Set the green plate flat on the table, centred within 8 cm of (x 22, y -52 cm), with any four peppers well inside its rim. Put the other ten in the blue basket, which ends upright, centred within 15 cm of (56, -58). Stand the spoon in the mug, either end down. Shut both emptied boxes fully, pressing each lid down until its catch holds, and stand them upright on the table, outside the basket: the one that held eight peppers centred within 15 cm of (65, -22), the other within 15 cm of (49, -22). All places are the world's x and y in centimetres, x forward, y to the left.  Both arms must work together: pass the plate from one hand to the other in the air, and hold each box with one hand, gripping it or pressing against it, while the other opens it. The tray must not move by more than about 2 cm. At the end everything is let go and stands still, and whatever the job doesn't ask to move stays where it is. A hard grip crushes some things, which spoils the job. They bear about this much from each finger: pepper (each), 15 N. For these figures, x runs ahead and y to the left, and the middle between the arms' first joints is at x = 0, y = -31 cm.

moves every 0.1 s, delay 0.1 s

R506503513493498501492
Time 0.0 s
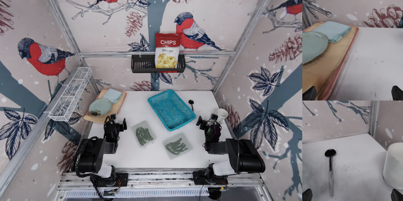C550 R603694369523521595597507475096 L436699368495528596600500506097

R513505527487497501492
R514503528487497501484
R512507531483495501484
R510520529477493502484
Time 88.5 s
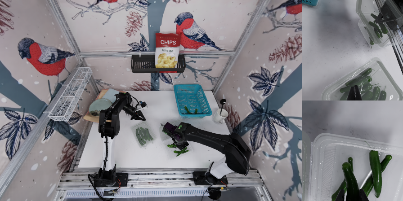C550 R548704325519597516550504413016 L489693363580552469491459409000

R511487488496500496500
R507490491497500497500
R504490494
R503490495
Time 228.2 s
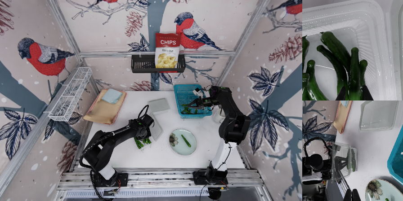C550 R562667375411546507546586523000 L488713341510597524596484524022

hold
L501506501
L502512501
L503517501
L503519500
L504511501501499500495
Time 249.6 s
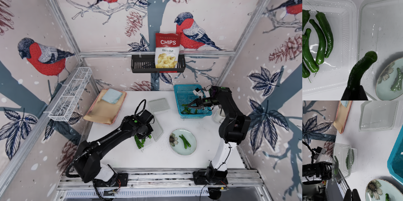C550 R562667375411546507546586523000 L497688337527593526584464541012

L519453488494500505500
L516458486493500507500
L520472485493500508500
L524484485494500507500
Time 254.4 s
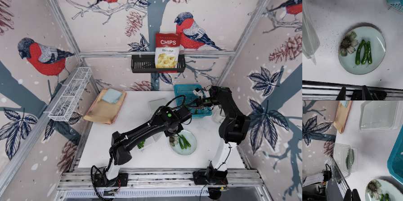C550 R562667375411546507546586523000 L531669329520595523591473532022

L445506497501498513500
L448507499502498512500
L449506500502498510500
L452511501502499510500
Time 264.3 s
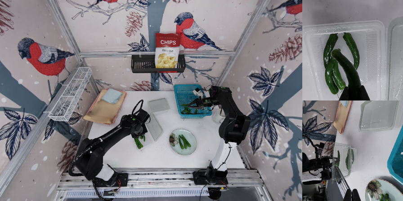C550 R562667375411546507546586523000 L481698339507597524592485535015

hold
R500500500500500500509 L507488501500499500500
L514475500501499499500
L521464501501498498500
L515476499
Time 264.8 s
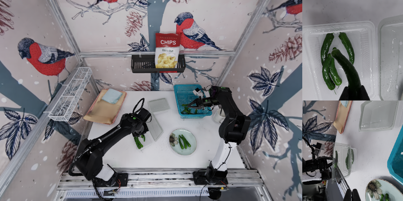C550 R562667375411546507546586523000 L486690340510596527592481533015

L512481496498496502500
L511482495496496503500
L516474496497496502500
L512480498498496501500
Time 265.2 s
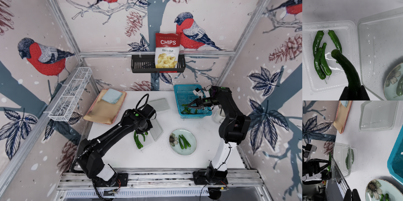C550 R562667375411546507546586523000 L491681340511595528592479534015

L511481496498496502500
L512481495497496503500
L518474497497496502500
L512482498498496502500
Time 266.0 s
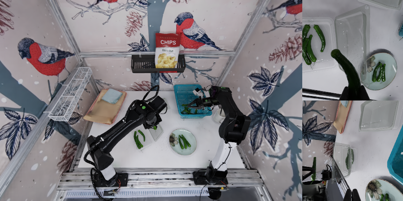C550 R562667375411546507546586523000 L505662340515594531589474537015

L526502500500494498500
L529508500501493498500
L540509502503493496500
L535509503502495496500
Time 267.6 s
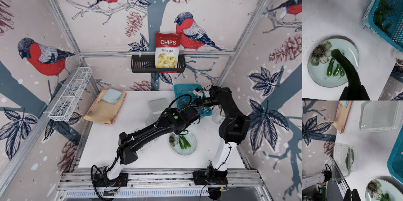C550 R562667375411546507546586523000 L547668339527586544576453546015

L524541504500497501500
L522545503500497502500
L523552504499497502500
L519546503499497502500
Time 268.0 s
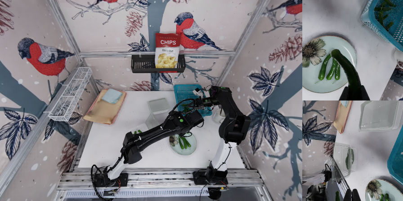C550 R562667375411546507546586523000 L554677339526586544575454547015

L519547503499497503500
L520547503500497502500
L523551503500497502500
L519542503500497502500
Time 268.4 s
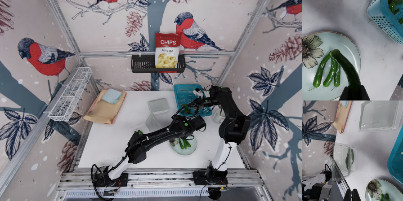C550 R562667375411546507546586523000 L559689339522587543575456549015

L518542503500497501500
L520540504500497500500
L522544504500497500500
L518539503
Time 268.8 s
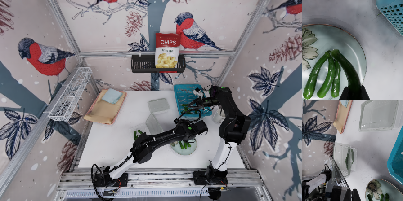C550 R562667375411546507546586523000 L563699339520588542575458551015

L512541501
L508539501
L506541502
L503548501
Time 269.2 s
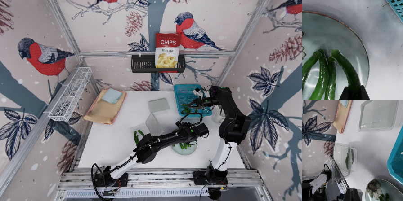C550 R562667375411546507546586523000 L567708340521588543574457552015

L501542501500499503514
L502532501500499502511
L501522501500499502505
L500518500
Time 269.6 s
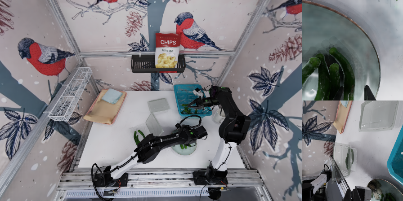C550 R562667375411546507546586523000 L567714340520588542574458552027

L496503499
L492489497
L489474495
L490473496
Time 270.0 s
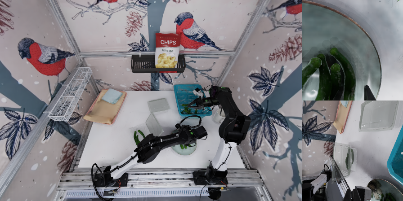C550 R562667375411546507546586523000 L566714339518589542575460553027

L485461494502500499500
L479454491502501498500
L471452488502501498500
L478462491502501498500
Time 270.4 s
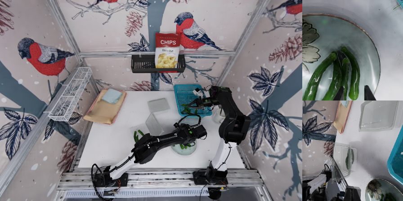C550 R562667375411546507546586523000 L560704336518589542575460552027

L477468490
L475473489
L469472486501501502500
L475473489
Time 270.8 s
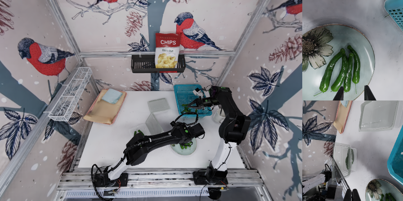C550 R562667375411546507546586523000 L555696334520588543575458552027

R488498493501499496526 L474469489502501500500
R476496486502499492526 L471470488
R467493480504499487514 L465471486
R472489485505500488500 L473475489501501501500
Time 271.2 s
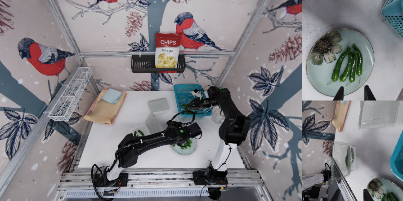C550 R558668372413549505549584523025 L548686330521587544575457551027

R475490489506501487500 L469477490
R476497490505503486500 L464481489501502502500
R472501487504503484500 L458481487501502503500
R477499490504503487500 L467482490501502502500
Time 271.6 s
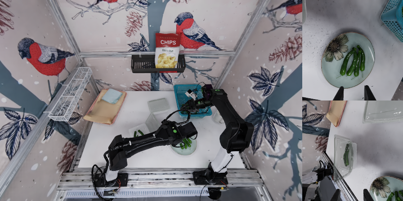C550 R548665365419559505557577527025 L539679327522587544574456550027

R478497493505503487500 L465487493502502502500
R477501493505504485500 L460496494502503503500
R472504489505504483500 L452501494501503503500
R477502490505503487500 L465497497502502501500
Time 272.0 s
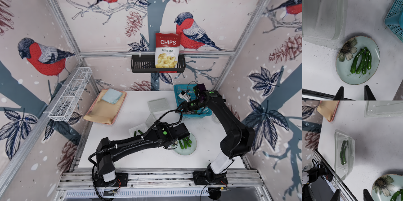C550 R538664360427568505566568531025 L527675323521587545576457548027

R480502492506505487500 L467494500502502499500
R479503494507506486500 L465498499502503499500
R472504491508505484500 L456502497502503501500
R477501493507504488500 L466500498501503500500
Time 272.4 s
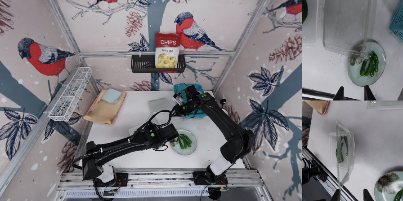C550 R527666352439579505575556534025 L513674322521586546576456547027

R480499496508505488500 L469498497501503499500
R478496498509506488500 L467501496501504499500
R471495495510505486500 L458505494500504500500
R475496497508504489500 L468502495500504500500
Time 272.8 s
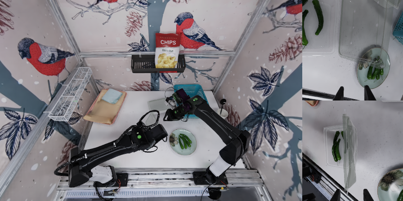C550 R518666346448585508580545539025 L501673321522585548576454546027

R478505498506505488500 L469501495500504500500
R479511497505506486500 L467505493499505501500
R472512494506506484500 L458508492499505502500
R476508495506505488500 L467505492499505501500
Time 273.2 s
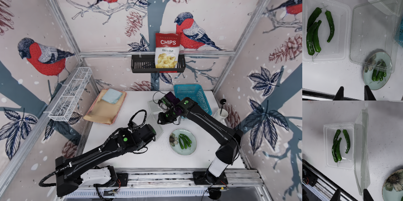C550 R511668342457590511584535541025 L491672320524583550575452545027

R481514497506505488500 L467506492499506501500
R484519498506506488500 L466510492498506502500
R479524498507505488500 L458512491498506503500
R480519499506504491500 L470509490498507502500
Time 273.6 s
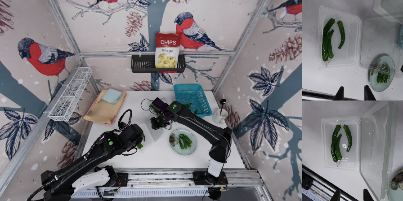C550 R503673337468594513587524542025 L479671319524582552575450544027

R481521499506504491500 L472516492498508502500
R481521502507505492500 L472523495497508502500
R478526499508505491500 L467530498497507502500
R481522499507504493500 L480520497499509500500
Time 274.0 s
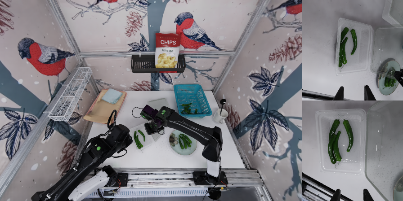C550 R496682332479597514589513543025 L463676319521583552574452546027

R480522500507504493500 L486521498500511499500
R478521502508504494500 L486524501501512498500
R474526500509504492500 L479530505501510498500
R480523499507503493500 L488521504502511498500
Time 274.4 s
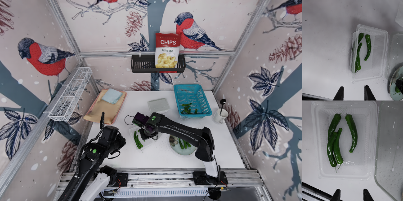C550 R490690329486598517590505544025 L453684318519585550575454549027

R489514503506503495500 L491519506504514497500
R497502508506504498500 L489519508506514497500
R499496511506504500500 L481524510506511497500
R499497511506504500500 L489519509506512497500
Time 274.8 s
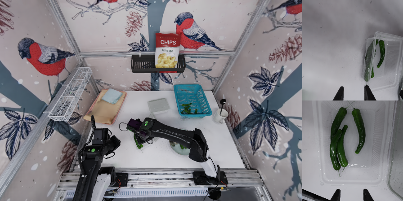C550 R487694327490598518590501544025 L446691319520585549575455548027

R499498510505503500500 L494515510506513497500
R499498509505503500500 L495512510507512498500
R498498508504502500500 L494512509507510498500
R498498506503502500500 L494511508506509498500
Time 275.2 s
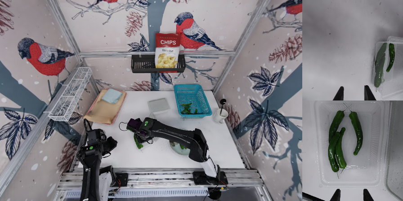C550 R487694328491597520590499543025 L440697320522585548577454545027

R498500504 L497509508506508498500
R499503502 L498507508506507498500
R500504500 L499506507506507498500
R500502499 L499505506506506498500
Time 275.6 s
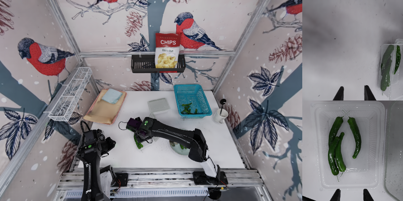C550 R487694329491597523591498541025 L437700321524584548578454542027

L499505506505505497500
L500506505505505497500
L501504505504504497500
L503503504504504498500
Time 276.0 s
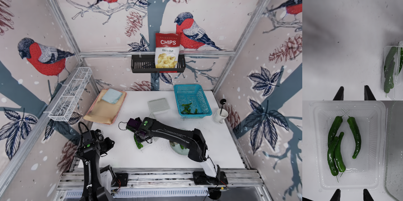C550 R487694329491597523591498541025 L435702322524584548579454541027

L505501504505504498500
L505500504504503497500
L505500503504503497500
L505500503504503497500
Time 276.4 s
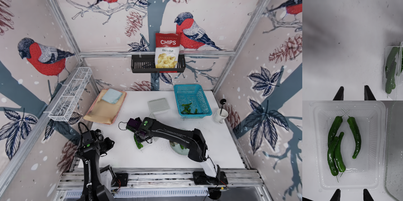C550 R487694329491597523591498541025 L435702322525584549579453539027

L504500502503503497500
L503500502502502498500
L502499502
hold
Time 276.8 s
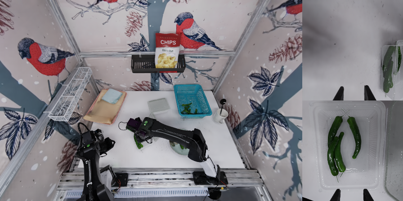C550 R487694329491597523591498541025 L436702323528582551579451536027

hold
hold
hold
R497509511501499498508
R493519522502499495508
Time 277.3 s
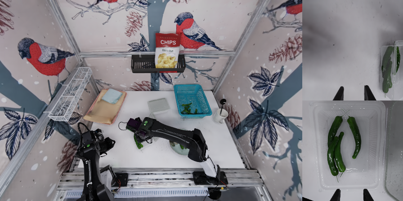C550 R487694329491597523591498541027 L436702323528581551579450536027

R490528531503498493500
R493538536504498490500
R498538535504498489500
R499532532505498490500
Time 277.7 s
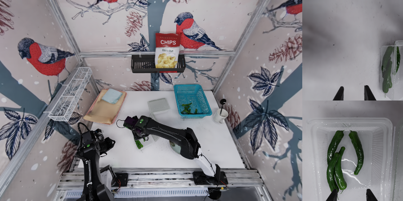C550 R482701337494597525591495542033 L436702323528581551579450536026

R500523526504498491500
R503521518503498493500
R506521512502498494500
R508522508501499495500
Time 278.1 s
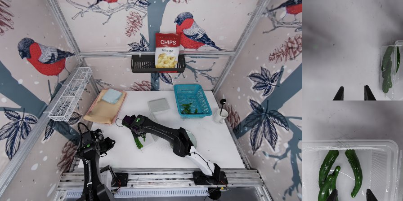C550 R480707344499596528590489542033 L436702323528581551579450536026

R508524507501499495500
R505522508502499496500
R503520508502499497500
R503520508502499497500
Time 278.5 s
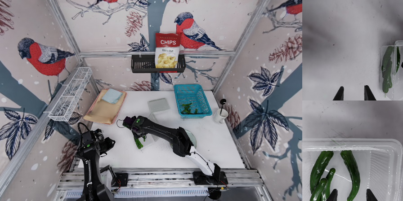C550 R481711345501596528589487543033 L436702323528581551579450536026

R504522508501500497500
R505523508501500496500
R505520507501500496500
R506518506501500496500
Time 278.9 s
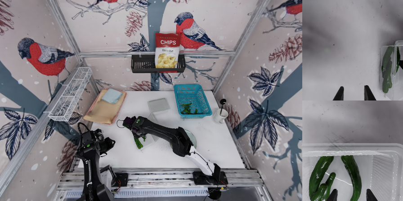C550 R481713345501596528589487543033 L436702323528581551579450536026

R506515505501499496500
R506514505501499497500
R506514505501500497500
R505512505501500497500
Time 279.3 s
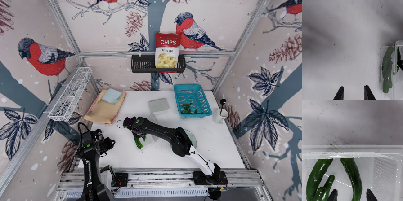C550 R481715345502596528589486543033 L436702323528582551579451536026

R503507505
R502506504
R501505501
R501503500
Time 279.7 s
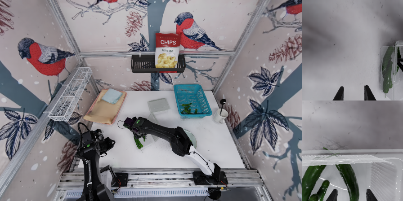C550 R482717347503596529589484543033 L436702323528582551579451536026

R501502499
R501502499
R501502499
hold
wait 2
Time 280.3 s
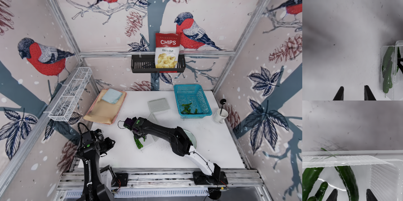C550 R482717347504596529589483543033 L436702323528582551579451536026

R500505500
R501510500
R501515500
R500515501
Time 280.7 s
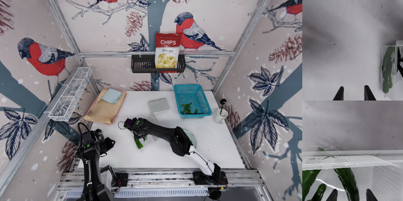C550 R483720346505596529588483543033 L436702323528582551579451536026

R498509502500500501495
R499509501500500501495
R499509501499500500495
R501508500499500500495
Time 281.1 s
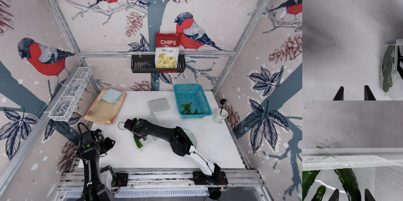C550 R482721347503595530589483543028 L436702323528582551579451536026

R502508500499500500495
R502508499499500499495
R503508499498500499495
R504508498498500498495
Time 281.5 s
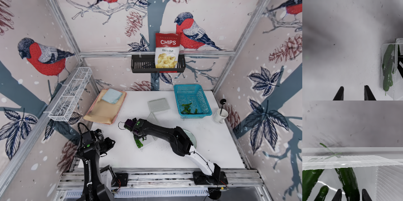C550 R481721347502595531589484543021 L436702323528582551579451536026

R505508498498500498495
R505507498498500498495
R505507498498500498495
R506507497498500497495
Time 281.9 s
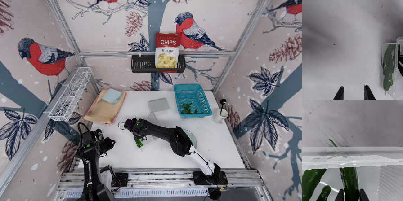C550 R481721348501595531589485543016 L436702323528582551579451536026

R506507497498500497495
R506507497498500497509
R506507498498501497500
R505507498498500498500
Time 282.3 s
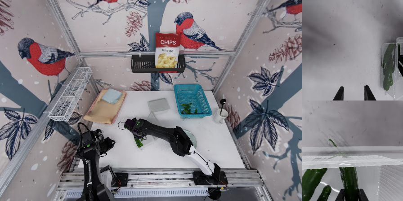C550 R481721348501595531589485543015 L436702323528582551579451536026

R505506498
R504507498
R505507498498500498500
R505506498498501498500
R505506498498500498500
R505506498498500498500
R505506498498500498500
R505507498498501498500
R504493497498501498500
R503480497
R501464497499500500500
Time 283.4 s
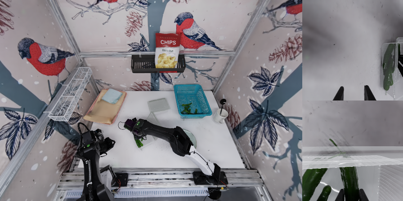C550 R481721347502595530589484543016 L436702323528582551579451536026

R499448497501500503500
R496432498504500508500
R494421498507500512500
R493427499507500512500
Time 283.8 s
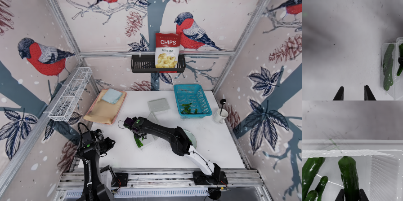C550 R483715347505596529588482543016 L436702323528582551579451536026

R491436500507500512500
R491451500506500509500
R493461499505500507500
R492463499504500507500
